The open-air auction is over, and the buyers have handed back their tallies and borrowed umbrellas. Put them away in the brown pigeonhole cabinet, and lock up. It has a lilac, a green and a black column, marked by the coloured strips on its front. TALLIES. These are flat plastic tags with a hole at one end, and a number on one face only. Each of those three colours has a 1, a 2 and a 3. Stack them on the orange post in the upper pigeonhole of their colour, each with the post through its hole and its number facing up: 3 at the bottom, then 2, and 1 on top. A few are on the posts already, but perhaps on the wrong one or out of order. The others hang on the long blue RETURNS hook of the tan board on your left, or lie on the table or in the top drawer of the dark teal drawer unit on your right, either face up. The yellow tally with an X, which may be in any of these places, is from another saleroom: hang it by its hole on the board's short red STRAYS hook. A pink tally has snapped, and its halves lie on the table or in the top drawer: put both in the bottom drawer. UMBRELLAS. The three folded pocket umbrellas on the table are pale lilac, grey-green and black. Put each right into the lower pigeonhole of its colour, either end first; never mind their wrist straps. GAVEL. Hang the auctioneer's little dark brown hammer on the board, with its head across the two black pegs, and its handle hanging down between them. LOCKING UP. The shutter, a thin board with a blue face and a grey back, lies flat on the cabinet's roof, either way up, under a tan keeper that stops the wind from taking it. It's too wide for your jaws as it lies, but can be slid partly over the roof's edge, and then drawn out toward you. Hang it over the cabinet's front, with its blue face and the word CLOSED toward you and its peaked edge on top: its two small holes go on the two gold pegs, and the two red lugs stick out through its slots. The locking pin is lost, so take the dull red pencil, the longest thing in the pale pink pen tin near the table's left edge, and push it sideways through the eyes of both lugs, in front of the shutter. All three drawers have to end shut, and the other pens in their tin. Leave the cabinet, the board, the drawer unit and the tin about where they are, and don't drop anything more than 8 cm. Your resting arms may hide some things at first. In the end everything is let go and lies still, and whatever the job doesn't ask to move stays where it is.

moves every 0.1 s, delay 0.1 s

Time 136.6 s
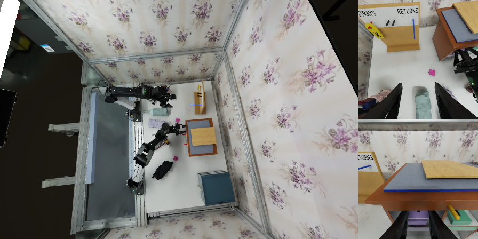C573 R517784312600505508508501400033 L487763360570571495493499400061

R499503500
R500502500
hold
R500504499499500501490
R500506499
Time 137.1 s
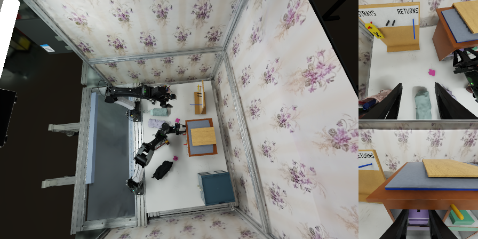C573 R517784313599506509509500400033 L487763360570571495493499400061

R500507499499501501490
R500507499499501506490
R500505499499501511490
R500503500500500515490
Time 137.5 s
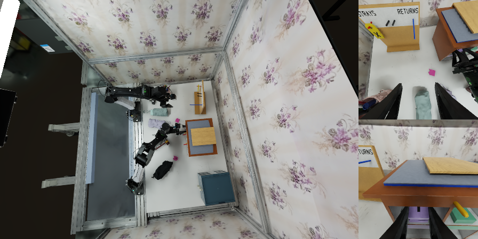C573 R517786313599509508508500400033 L487763360570571495493499400061

R499504498499500519490
R499503497499499515490
R498503497499499510490
R498502498500499506490
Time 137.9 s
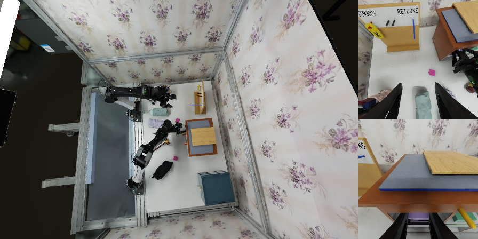C573 R517786313597521507507500400033 L487763360570571495493499400061

R498502498500499504490
R498501498500499504490
R498501498500499503490
R498502498
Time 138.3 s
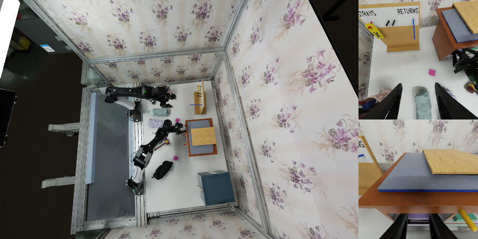C573 R517786313597523507507500400033 L487763360570571495493499400061

R498502498
R499501498
R499501498
R499501498
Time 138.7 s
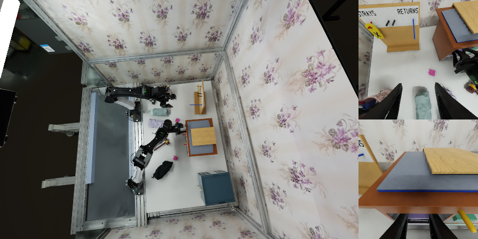C573 R517786313597525508508501400033 L487763360570571495493499400061

R499501498
R499501498
hold
hold
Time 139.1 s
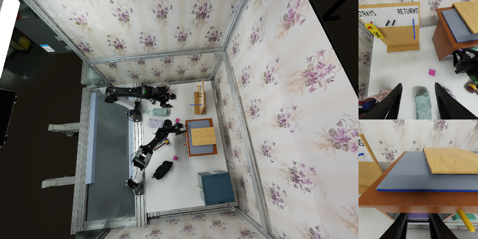C573 R517787313596525508508500400033 L487763360570571495493499400061

hold
hold
R499501500500500500514
R500500500500500500514
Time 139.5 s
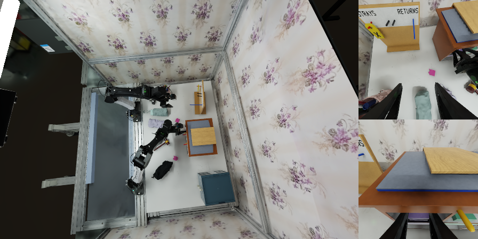C573 R517787313597525508508501400035 L487763360570571495493499400061

R489499499500500500511
R479493500
R470483495502501499500 L498506487499497505505
R461477491 L496513474497493510505
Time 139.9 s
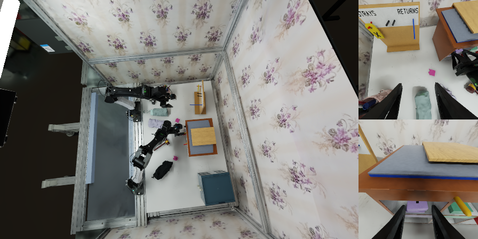C573 R513790311596528508509497400046 L487764360570572495493500400062

R466473489502502498500 L494515470496492512500
R479470478501502499500 L493513471496489513500
R490471466499503500500 L493509475496486513500
R494475458496502501500 L493509473496485514500
